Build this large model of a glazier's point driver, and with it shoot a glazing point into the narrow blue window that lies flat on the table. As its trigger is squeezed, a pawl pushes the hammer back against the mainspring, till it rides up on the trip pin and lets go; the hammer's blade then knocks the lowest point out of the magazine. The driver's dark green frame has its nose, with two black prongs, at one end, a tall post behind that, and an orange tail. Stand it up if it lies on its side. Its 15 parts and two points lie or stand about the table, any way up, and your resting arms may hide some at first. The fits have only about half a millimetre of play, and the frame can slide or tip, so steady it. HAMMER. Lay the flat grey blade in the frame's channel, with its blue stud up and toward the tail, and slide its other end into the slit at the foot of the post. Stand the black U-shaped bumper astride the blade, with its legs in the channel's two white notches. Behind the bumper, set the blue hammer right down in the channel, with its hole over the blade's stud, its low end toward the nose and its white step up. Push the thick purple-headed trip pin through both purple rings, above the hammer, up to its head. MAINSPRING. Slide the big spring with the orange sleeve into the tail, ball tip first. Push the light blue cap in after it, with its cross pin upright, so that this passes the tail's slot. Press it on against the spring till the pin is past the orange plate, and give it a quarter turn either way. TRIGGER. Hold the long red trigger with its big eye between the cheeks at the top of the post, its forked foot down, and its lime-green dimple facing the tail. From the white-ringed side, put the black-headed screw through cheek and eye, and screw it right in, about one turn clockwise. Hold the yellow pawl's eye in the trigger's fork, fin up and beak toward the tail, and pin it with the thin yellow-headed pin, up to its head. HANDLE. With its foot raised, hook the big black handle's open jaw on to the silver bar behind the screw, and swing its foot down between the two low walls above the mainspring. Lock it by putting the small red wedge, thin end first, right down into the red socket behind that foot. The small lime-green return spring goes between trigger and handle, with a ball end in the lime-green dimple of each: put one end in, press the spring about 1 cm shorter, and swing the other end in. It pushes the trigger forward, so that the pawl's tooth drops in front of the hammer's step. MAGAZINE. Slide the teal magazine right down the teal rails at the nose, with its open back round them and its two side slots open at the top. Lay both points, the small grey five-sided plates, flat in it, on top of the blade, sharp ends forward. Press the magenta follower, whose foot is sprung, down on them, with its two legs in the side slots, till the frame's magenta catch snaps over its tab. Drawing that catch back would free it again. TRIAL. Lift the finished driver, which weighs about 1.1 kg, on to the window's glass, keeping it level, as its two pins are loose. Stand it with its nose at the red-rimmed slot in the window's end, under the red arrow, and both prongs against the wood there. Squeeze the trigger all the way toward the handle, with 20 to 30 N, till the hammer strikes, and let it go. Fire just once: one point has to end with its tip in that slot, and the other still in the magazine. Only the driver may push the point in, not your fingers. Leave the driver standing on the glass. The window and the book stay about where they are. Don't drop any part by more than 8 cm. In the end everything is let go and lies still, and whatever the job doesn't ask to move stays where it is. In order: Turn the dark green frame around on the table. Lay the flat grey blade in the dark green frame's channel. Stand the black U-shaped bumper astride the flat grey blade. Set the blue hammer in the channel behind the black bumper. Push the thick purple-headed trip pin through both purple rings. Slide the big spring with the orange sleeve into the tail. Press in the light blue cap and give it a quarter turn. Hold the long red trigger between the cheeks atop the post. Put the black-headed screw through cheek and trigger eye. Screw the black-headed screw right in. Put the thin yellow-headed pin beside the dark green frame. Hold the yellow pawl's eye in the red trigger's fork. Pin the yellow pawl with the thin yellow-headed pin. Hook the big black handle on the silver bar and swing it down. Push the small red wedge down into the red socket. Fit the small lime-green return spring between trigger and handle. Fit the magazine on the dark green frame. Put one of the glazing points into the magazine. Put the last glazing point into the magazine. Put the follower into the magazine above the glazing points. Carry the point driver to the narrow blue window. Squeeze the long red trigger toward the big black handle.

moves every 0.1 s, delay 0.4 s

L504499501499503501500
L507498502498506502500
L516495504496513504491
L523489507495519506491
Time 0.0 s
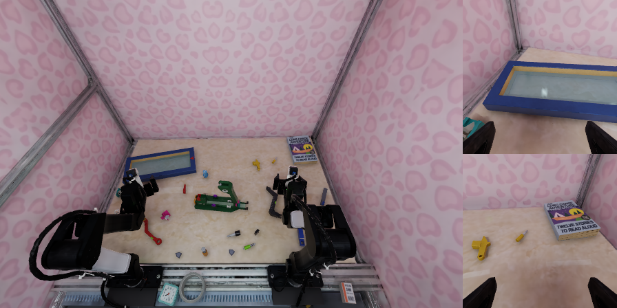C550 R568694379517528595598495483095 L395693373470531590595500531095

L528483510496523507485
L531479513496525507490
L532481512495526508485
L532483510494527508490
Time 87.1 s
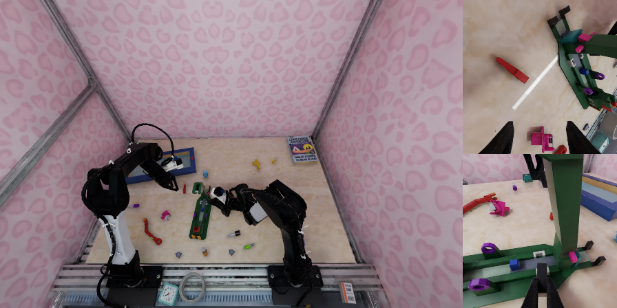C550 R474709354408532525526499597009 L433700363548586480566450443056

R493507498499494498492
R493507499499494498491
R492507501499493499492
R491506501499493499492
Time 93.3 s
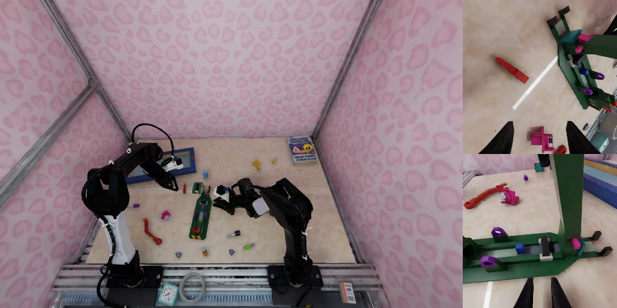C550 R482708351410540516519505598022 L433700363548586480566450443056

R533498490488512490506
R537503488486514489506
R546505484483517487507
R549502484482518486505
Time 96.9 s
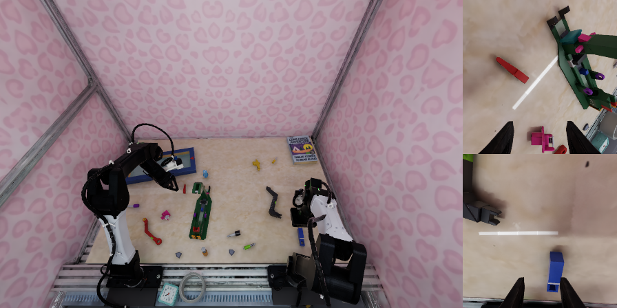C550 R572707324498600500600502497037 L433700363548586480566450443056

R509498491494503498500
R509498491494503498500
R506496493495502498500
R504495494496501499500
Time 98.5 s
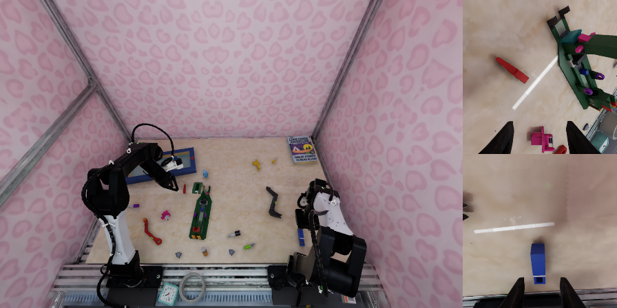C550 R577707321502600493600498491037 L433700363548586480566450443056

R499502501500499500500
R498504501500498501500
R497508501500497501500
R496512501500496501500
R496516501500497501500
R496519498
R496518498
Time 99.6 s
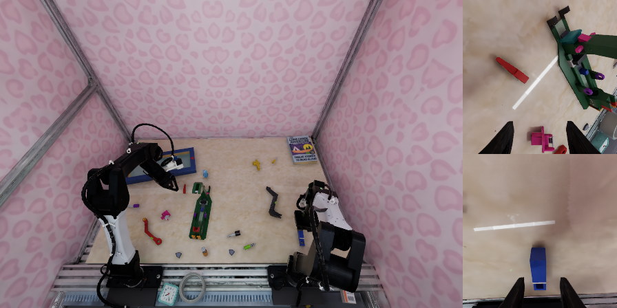C550 R576711320501600490600498492037 L433700363548586480566450443056

R497511499
R498511498
R498510498
R497508497
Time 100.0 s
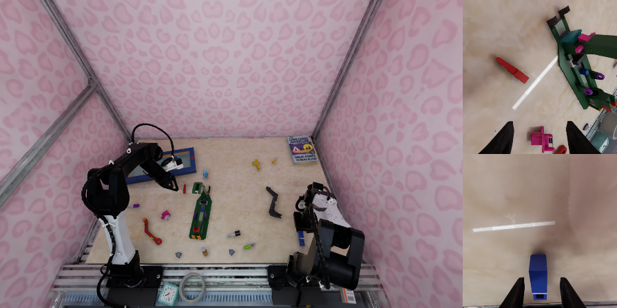C550 R576714321501600491600498492037 L433700363548586480566450443056

R497506498
R497505497
R497505497
R497505497
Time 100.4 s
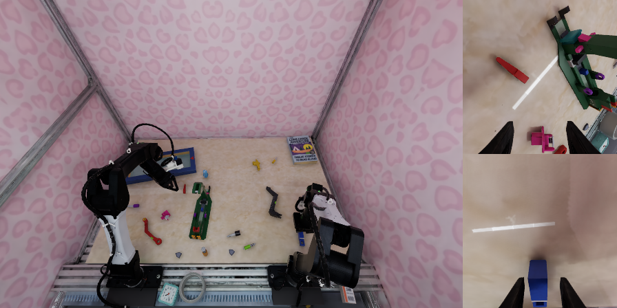C550 R577715321501600491600498492037 L433700363548586480566450443056

R497504497
R499502499
hold
hold
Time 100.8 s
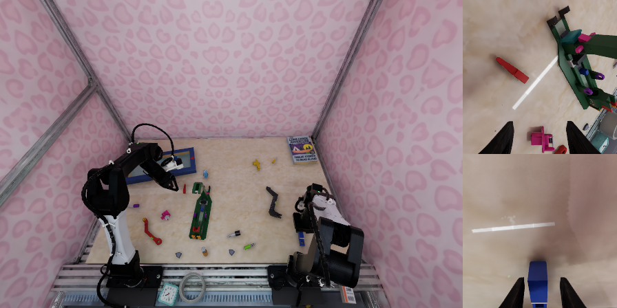C550 R576716320501600491600498493037 L433700363548586480566450443056

hold
hold
hold
R499500499500500500462
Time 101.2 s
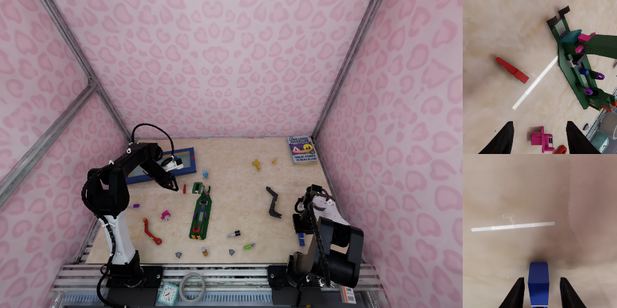C550 R576717320501600491600498493037 L433700363548586480566450443056

R499500499500500500462
R499500500500500500483
R499500499500500500483
R499500499500500500483
hold
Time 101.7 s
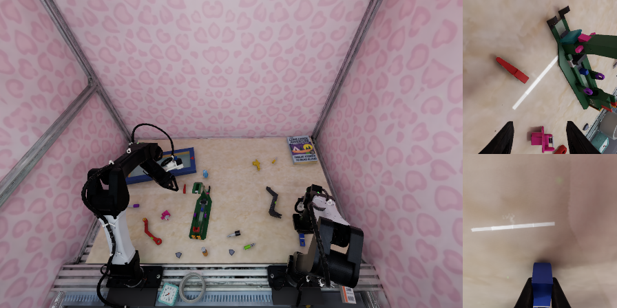C550 R576717320501600491600498494017 L433700363548586480566450443056

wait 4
R500494500
R500487499
R496477500500498500490
R492467503502495499490
R481469507505489498490
R472476507507484497490
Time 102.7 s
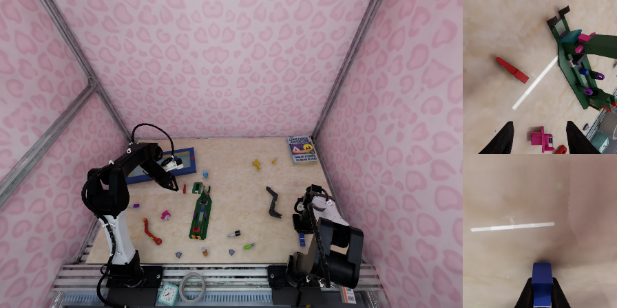C550 R576716319501600491600498494017 L433700363548586480566450443056

R465484504506481497490
R465488503507480496490
R465491502507481496490
R465493503507481496490
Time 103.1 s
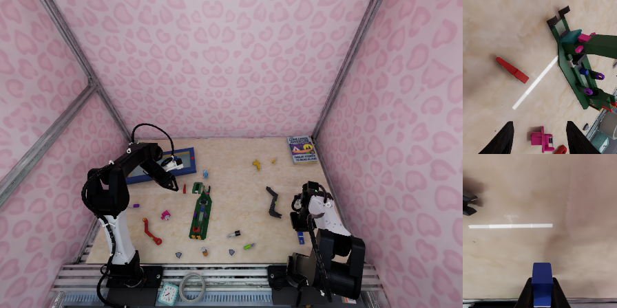C550 R570709321503600496600497507017 L433700363548586480566450443056

R466492505508482496490
R466492507509482495490
R465491510511482496490
R464489513512482496490
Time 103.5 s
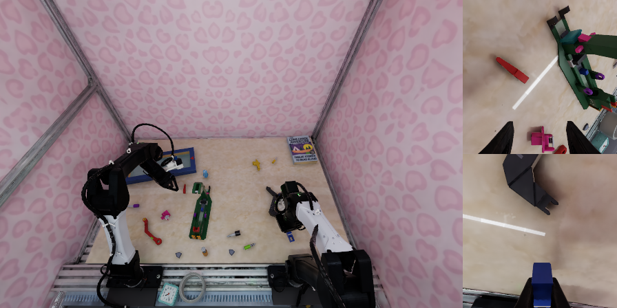C550 R556706321505600504594494534017 L433700363548586480566450443056

R462488516513482497490
R460486519513481498490
R458485521514481498490
R456484522515481499490
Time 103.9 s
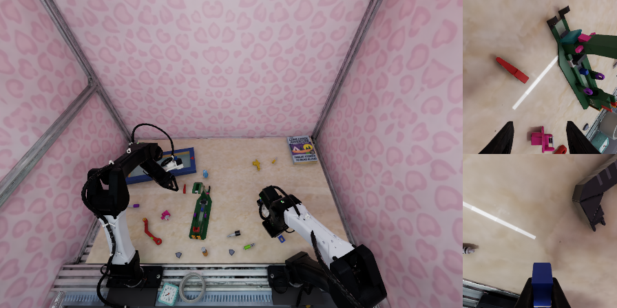C550 R544706319507599510581488558018 L433700363548586480566450443056

R455484521515480499490
R454484521514479500490
R452483521514478500490
R451483521515477500490
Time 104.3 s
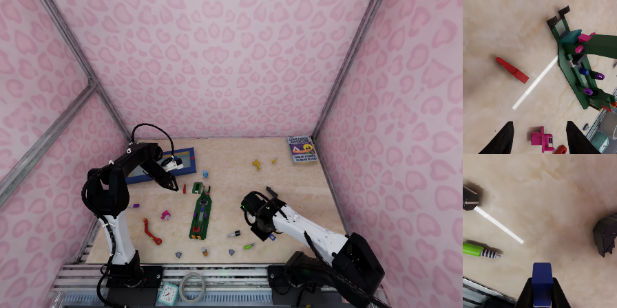C550 R532704320507598519564481575018 L433700363548586480566450443056

R450482520515476500490
R450482520515476500490
R449482520514476500490
R448482520514476501490
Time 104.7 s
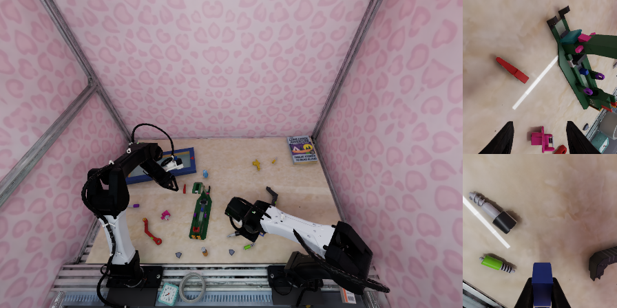C550 R519703321504596528543473586018 L433700363548586480566450443056

R447482519515475501490
R446481519515475501490
R445480518515474501490
R444479519514474501490
